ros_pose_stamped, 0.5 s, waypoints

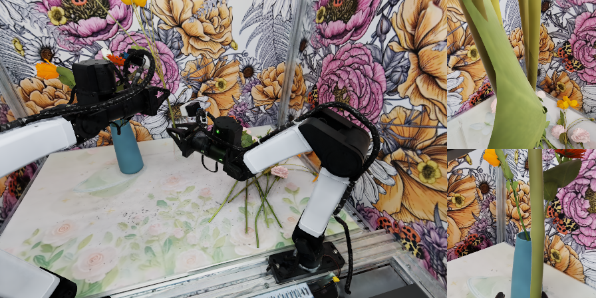R 336 4 286, 70 70 14, 71 -70 3, 23. L 342 11 397, 63 -77 -10, -76 -64 10, 4. Camera -284 7 633, 80 -20 -57, -25 -97 0
right_pose: {position: {x: 0.3362, y: 0.0037, z: 0.2864}, orientation: {x: -0.602, y: -0.261, z: -0.700, w: 0.282}}
right_gripper: {position: 0.0230}
left_pose: {position: {x: 0.3418, y: 0.0115, z: 0.3967}, orientation: {x: 0.687, y: -0.282, z: 0.591, w: 0.316}}
left_gripper: {position: 0.0037}

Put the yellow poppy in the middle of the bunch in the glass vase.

right_pose: {position: {x: 0.3332, y: -0.0018, z: 0.2876}, orientation: {x: -0.608, y: -0.250, z: -0.697, w: 0.287}}
right_gripper: {position: 0.0241}
left_pose: {position: {x: 0.3418, y: 0.0120, z: 0.3867}, orientation: {x: 0.696, y: -0.287, z: 0.580, w: 0.309}}
left_gripper: {position: 0.0000}
